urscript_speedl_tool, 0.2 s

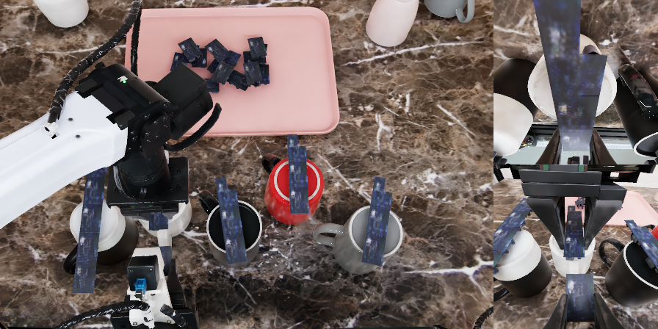R -101 680 122, -4 43 90, 100 -3 6, 26. L -112 679 204, 1 99 -17, 100 0 6, 26. Camera 787, 2 93 38, 100 -2 0

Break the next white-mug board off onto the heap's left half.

speedl(in_tool([0.087, 0.071, -0.095, 0.28, -0.42, -0.16]), a=5) # right
rq_move(255) # right
speedl(in_tool([-0.002, -0.005, 0.023, 0.00, 0.00, 0.00]), a=5) # left
rq_move(255) # left
